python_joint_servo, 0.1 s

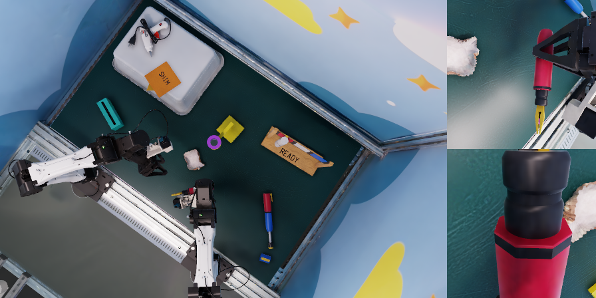R joints 39 78 50 -42 -3 -100, 223 -115 97, 24 26 -94, 63 69 35, 26. L joints -34 72 58 -40 34 -21, 207 50 201, 10 -72 -68, -44 -64 62, 55. Camera 313 -144 1471, 6 4 -100, 58 -81 0
right.servo_j([0.678, 1.356, 0.879, -0.730, -0.061, -1.739])
right.gripper.move(0.026)
left.servo_j([-0.594, 1.260, 1.019, -0.700, 0.586, -0.372])
left.gripper.move(0.055)

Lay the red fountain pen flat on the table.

right.servo_j([0.747, 1.292, 0.878, -0.414, -0.130, -1.790])
right.gripper.move(0.000)
left.servo_j([-0.618, 1.273, 0.986, -0.622, 0.609, -0.445])
left.gripper.move(0.054)
